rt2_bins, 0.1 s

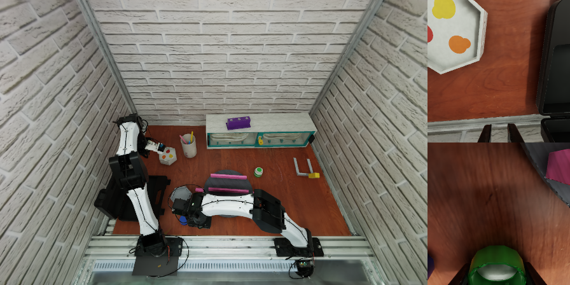R 94 126 16, 0 1 -100, -11 -99 -1, 44. L 409 425 121, 0 1 -100, -100 8 0, 16. Camera -117 65 879, 63 0 -78, 0 -100 0

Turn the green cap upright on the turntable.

0 128 128 136 128 128 128 158 128 128 128 128 128 128 206
